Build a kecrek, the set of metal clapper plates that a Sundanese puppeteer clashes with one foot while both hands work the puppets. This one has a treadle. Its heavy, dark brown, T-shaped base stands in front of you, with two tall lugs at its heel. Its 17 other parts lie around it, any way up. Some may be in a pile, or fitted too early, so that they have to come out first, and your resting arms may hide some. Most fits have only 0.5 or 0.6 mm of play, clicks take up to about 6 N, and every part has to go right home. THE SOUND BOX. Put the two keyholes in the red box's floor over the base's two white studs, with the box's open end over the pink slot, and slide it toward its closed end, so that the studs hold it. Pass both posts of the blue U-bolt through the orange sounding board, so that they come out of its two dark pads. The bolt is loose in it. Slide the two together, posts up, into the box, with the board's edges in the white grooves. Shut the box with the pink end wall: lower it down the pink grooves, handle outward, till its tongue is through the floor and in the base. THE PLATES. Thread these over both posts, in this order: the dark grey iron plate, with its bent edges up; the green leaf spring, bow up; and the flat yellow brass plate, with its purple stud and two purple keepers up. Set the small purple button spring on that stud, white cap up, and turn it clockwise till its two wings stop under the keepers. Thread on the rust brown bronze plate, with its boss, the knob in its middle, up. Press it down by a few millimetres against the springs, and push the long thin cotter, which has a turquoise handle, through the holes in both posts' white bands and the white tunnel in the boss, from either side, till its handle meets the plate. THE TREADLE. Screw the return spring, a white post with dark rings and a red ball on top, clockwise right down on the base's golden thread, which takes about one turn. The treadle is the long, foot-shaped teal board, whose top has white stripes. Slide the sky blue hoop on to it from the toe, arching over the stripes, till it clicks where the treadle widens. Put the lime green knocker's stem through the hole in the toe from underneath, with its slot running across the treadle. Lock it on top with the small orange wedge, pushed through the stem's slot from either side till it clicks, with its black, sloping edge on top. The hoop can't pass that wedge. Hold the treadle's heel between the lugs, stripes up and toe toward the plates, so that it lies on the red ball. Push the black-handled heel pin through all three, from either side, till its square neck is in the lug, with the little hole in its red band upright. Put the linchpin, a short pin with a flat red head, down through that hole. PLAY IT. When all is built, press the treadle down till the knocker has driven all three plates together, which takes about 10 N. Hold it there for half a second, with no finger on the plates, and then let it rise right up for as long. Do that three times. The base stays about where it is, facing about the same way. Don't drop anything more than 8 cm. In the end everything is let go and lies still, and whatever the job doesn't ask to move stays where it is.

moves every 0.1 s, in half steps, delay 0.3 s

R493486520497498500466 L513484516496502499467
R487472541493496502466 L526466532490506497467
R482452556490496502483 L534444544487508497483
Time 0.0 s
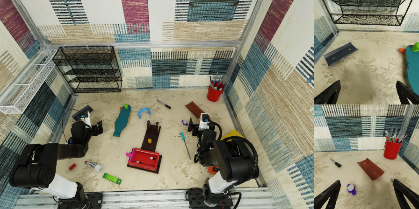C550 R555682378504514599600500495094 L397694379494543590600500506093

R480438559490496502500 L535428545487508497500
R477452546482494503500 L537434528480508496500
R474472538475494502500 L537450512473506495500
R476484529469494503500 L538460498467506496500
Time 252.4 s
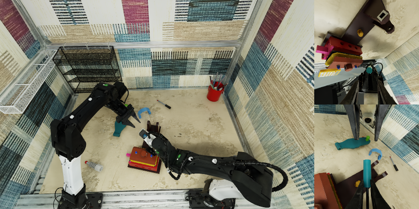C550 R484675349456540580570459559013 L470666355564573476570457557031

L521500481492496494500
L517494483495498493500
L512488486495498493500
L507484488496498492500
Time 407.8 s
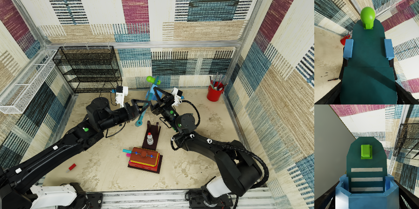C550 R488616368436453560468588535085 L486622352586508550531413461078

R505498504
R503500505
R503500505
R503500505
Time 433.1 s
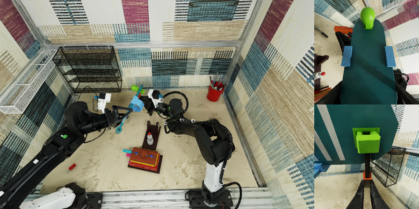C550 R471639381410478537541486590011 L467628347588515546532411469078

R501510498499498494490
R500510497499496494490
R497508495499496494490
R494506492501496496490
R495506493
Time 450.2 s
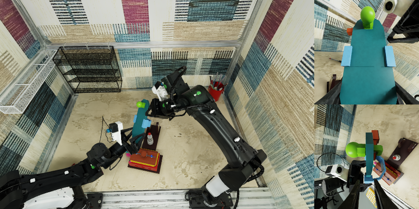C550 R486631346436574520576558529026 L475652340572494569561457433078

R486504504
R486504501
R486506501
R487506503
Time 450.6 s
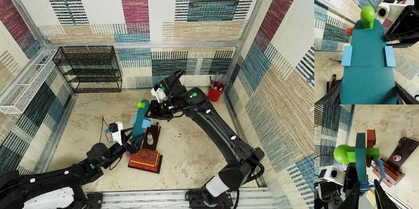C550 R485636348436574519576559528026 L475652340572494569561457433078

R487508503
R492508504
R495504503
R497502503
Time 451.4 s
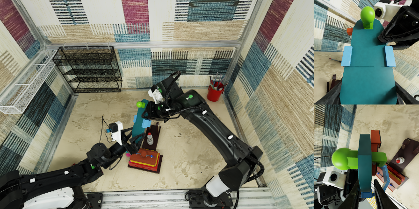C550 R482637348434573519575560529026 L475652340572494569561457433078

R502504501500500497491
R502502501500500497491
R502502501498500499491
hold
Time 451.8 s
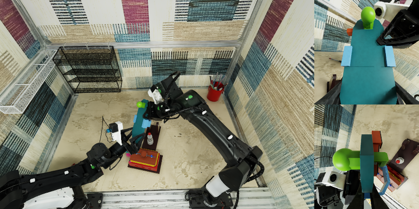C550 R482637348435573520575559529010 L475652340572495569561457433078

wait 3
L500498500501500498514
L500498500501500498510
L500498500501500498509
R500490500 L502512501
R500484500506500505491 L503516500496502505500
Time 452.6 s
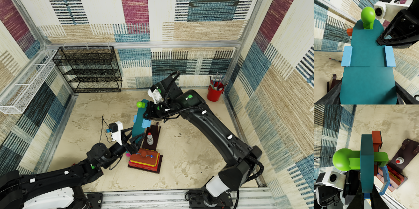C550 R482638348435574520576559529010 L475651340572493569560457433083

R498484499506500505491 L503516500495502506500
R498484499506500505491 L485518480495502506500
R500484500506500505491 L468520460495502506500
R500484500506500505491 L452526452493502505500
R500488500505500504491 L446546455488500508500
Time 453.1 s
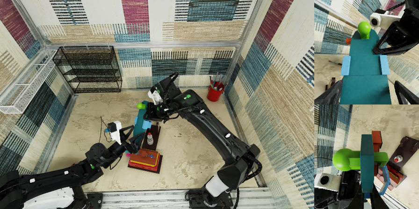C550 R482640348437575518577558527010 L475649340571491570560456433088

R527502502507496498491 L455576486474496515500
R556518505508494491491 L464594509462494518500
R579532506510490485491 L467602524452494517500
R560528500507488488491 L478594520459496515500
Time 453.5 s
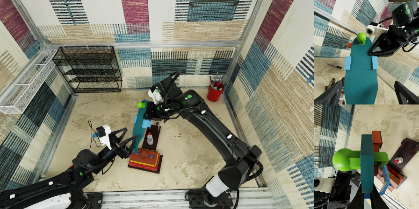C550 R482638349436574520576558529010 L467644333572484568556456430088

R558528481509480486491 L482582516457498508500
R560530469512474486491 L482574516455500504500
R566530464512472486491 L478568520453498503500
R561518452520468488491 L476558519449498496460
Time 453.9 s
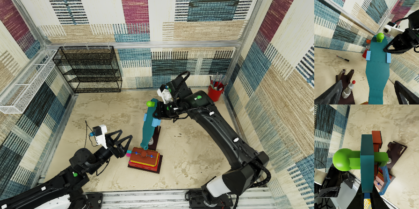C550 R493640352440575526579553531010 L461651336568496573561449439088

R547508440526462491491 L480554515442500491460
R530498426532458493491 L484554513438502487460
R514490423534458497491 L489556509435504485478
R505486426537458499491 L500554503434508482488
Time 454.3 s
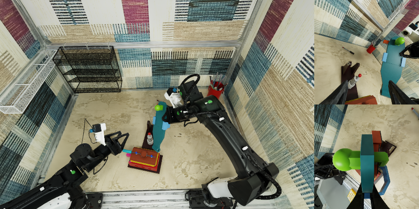C550 R504643348442577528579544543010 L457656340566508575562438452058

R500486432537460499491 L506550499434512479500
R491482435539460504491 L511542496434514476500
R487478440540462505491 L515534494435516475500
R486476442542464506491 L520524491438516472500
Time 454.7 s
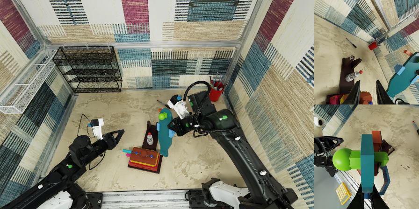C550 R508640337438572533571532563010 L454659343567519572556423469027

R486474442540466508491 L523520491438516472500
R488474446540468508491 L523518491438516472500
R490474450542470509491 L523514491436516473500
R489478457543470507491 L525512489436514473500
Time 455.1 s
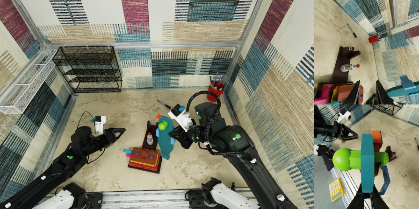C550 R508636326431562537558519579010 L456661345574528562544411487027

R487482463543472507491 L524510486436514473500
R485484472546474507491 L527510483434514473500
R484484479548476508491 L526510485432512475500
R482488490549480507491 L531508482433512478500
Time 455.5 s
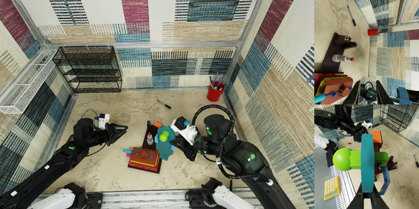C550 R508631316422549538545503589010 L460659346581530549531405507027

R478486498550480508491 L534508478430512481500
R470490508553482505491 L538508477429512482500
R465494517555484506491 L539508475428512484500
R453504531557486503491 L541510472426512485500
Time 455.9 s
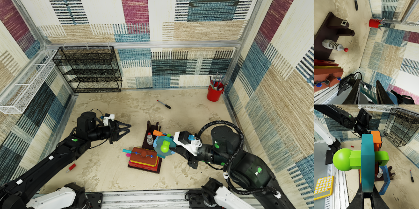C550 R507630311416538537535487593010 L464657345587531538521406526027

R447510547558490502491 L540510471427510488500
R444516558558494499491 L526512475441508493500
R444516560552498497491 L514516477457504498500
R450516557545500496491 L504520483469502500500
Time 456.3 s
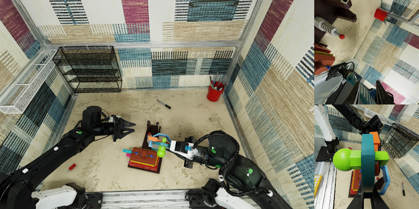C550 R502633312411528537526464590010 L470654344592530524514416552027

R464500543534500500491 L502522486475502502500
R473498535530500502491 L500522487479502503500
R478498529527500502491 L500522487479502503500
R480508527524500499491 L501520490485502503500
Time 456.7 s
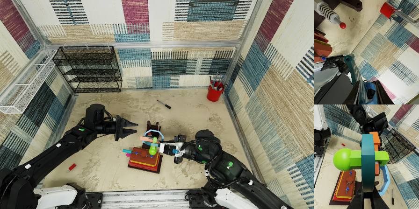C550 R495639320412524540522446581010 L473653343593530519512423562027

R481510526521502499491 L501514493490502502500
R484506523518502500491 L501508496
R485508521517502498491
R485506518514500499491
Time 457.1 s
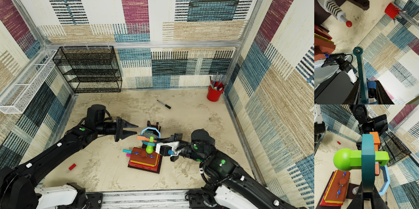C550 R492641323411520542521438575010 L473655342593532516514428568027

R485508518514500499491
R486510517513500497491
R488504514511500499491
R491500511508502499491
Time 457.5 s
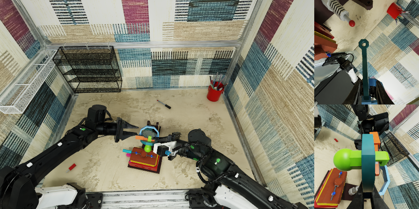C550 R491643326412520543520434572010 L473656341593533515514429569027

R492498509506502499491
R494500508
R493502505
R493502505
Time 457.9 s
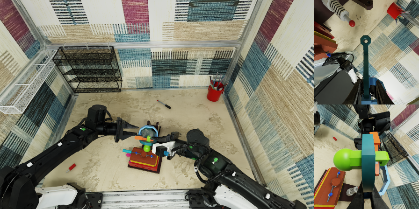C550 R490644327412519544520431570010 L473656341593533515514429569027

R495502503
R497500503
hold
hold
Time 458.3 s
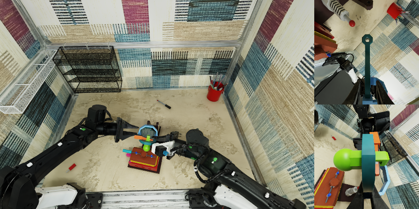C550 R489644328412519545520431569010 L473656341593533515514429569027

hold
hold
L513504503500498497500
L523508504
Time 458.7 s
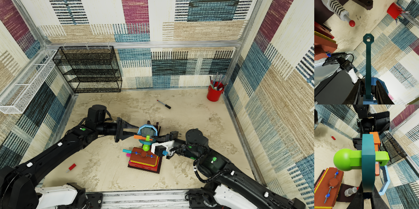C550 R489644328412518545520430568010 L473656341593533515514429569027

L529512506
L519518508496494499500
L514520512497492500500
L509520511496492502500
L512520510496492502500
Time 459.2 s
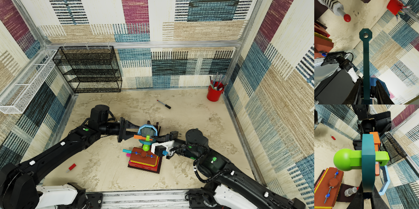C550 R489644328412518545520430568010 L477655341594531513515428568027

L512522510496492502500
L512520510496492502500
L506520508496492502500
L502518507495492503500
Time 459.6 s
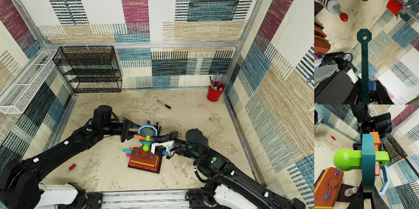C550 R489644328412518545520430568010 L479656341594530513514428567027

L498518506495492503500
L496518505495494503500
L496518505495494503500
L495518503495494503474
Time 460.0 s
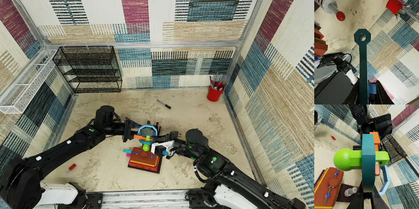C550 R489644328412518545520430568010 L482657342594530514513427567027

L495516503496496502474
R500504497 L496508505499496502491
L496504505499496502491
L497504503500498503491
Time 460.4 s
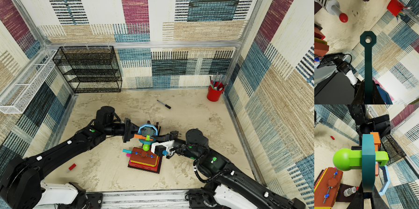C550 R489644328413518545521430568010 L481658342594531514513429569010

L497504503
L499504502
hold
hold
L497502503
L497502503
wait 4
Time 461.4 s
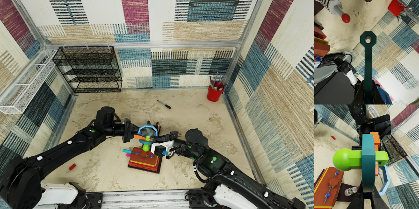C550 R489645328413519545520430568010 L481659342594531514513429569010

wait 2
R500496500502500501514
R500496500502500501510
R500496500502500501508
R499508502 L505486494501506493491
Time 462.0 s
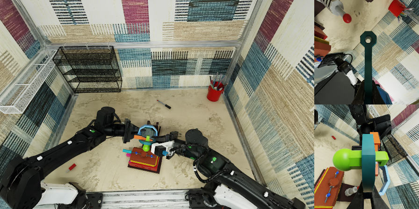C550 R489645328413519545520430569010 L481659341594531514513429570010

R497510503 L508484491502508491491
R497510503 L508484491502508491491
R526504491 L508484491502508491491
R554498480 L505484491501506493491
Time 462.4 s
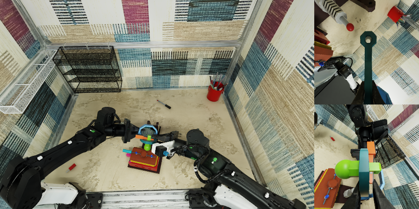C550 R489643328412516545521429568020 L480661343592535518513430570010

R557500475 L504488493499506494491
R557502491490504494500 L502494494
R549506510482508490500 L499500494
R527514533475508489500 L480486517504492498491
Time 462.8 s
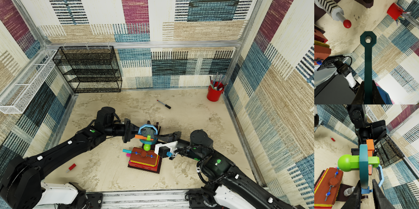C550 R492642327412516544521429568020 L481660343593533517513429569010

R505514541474504491500 L461474540508482496491
R490518549472502493500 L445460556511476496491
R490516531478500495500 L458460541511482496491
R495508535481504497500 L459448536515482494491
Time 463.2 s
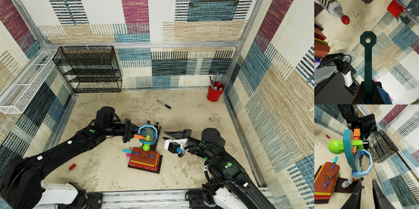C550 R502639330416517551527432568020 L480659343594531516512429569010

R494502545484506500500 L452440538518480494491
R494496557484508500500 L440434547519476493491
R495502569483510502517 L432426550521474494491
R495510571482510500517 L433424546522474495491
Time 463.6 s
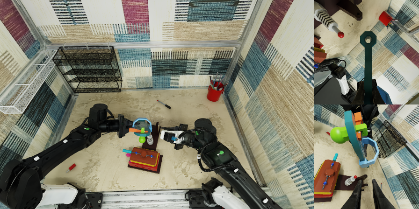C550 R500643337417526550526440575020 L473656350592529526504427568010

R496510570483510502509 L435426540522476495491
R498502568486508504500 L432428535521476497491
R499504572486508504500 L429430532521474497491
R499512572485508503500 L429430529521474497491
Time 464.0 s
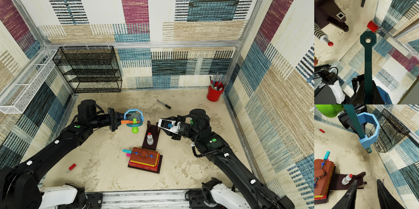C550 R499647349421533552531448580036 L463649358588525541493422562010

R504520573483510504500 L427428525523474498491
R504522573483510504500 L427426522521474499491
R507524573483510504500 L425424521523474501491
R508526575483510504500 L451440512518482500491
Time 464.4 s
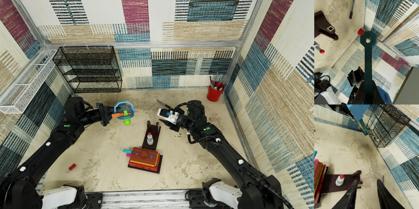C550 R499649360424536554535454581036 L453643364583521552485418556010

R511530574485510506500 L475460502513490500491
R514536574485510506500 L493476499507496501491
R509524549489506504500 L496478499507496501491
R510524547489504504500 L496478499507496501491
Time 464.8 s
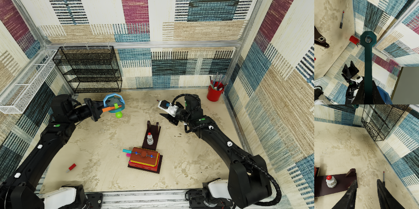C550 R501656374428541556542463583036 L441635368576515564478414547010

R512526551489506504500 L496478499507496501491
R516538568486508504500 L496478499507496501491
R514536548486506504500 L497482500506496499491
R515540544486506504500 L497490503
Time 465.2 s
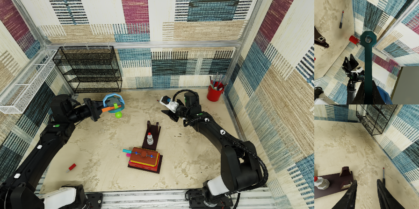C550 R503662383430544557547469582036 L441634368576515564478414546010

R517540545488506505500 L496498505
R521548559485508506500 L498500506
R515540544489506504500 L499500504
R518544541486506504500
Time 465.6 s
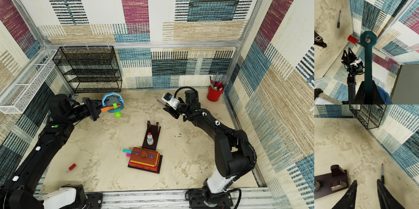C550 R506669391432547557552475582036 L441632367575513564478413544010

R521546541488506505500
R526556553485508506500
R522548536486506504500
R522552534486506504500
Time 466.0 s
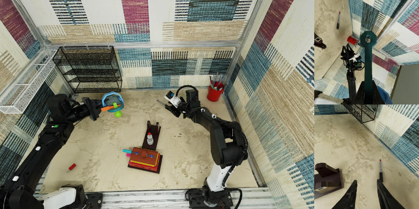C550 R509676398435549558556480580036 L441632367574513565478413543010

R522552534488506505500
R527564546486506507500
R523554532488504505500
R521558531486506504500
